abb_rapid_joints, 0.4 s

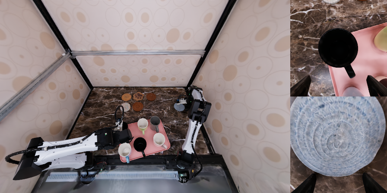R joints -21 144 125 -70 0 -102, 456 -475 13, 1 1 -100, 99 -16 1, 81. L joints -70 74 52 -56 -30 -64, 160 108 126, 53 1 -85, -4 -100 -4, 94. Camera -61 -58 798, 64 -1 -77, -1 -100 0
T_ROB_R: MoveAbsJ [-20.7,143.6,124.6,-70.2,-0.4,-101.6], vmax, fine, tool0;
T_ROB_R: g_MoveTo 81.3;
T_ROB_L: MoveAbsJ [-69.8,74.2,51.5,-56.1,-29.6,-63.9], vmax, fine, tool0;
T_ROB_L: g_MoveTo 94.0;

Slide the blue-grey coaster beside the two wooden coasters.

T_ROB_R: MoveAbsJ [-20.7,142.8,123.0,-69.6,-0.8,-101.5], vmax, fine, tool0;
T_ROB_R: g_MoveTo 80.8;
T_ROB_L: MoveAbsJ [-69.5,72.7,50.9,-53.6,-31.5,-62.6], vmax, fine, tool0;
T_ROB_L: g_MoveTo 93.8;
